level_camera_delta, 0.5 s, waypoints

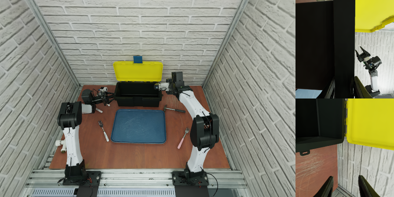R 146 662 652, -16 60 79, -1 -80 60, 43. L -249 775 641, 95 1 32, 0 -100 3, 27. Camera 895, 1 78 62, 100 -1 0

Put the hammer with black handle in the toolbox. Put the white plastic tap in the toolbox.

R576597441425512517499 L501504496501506500523
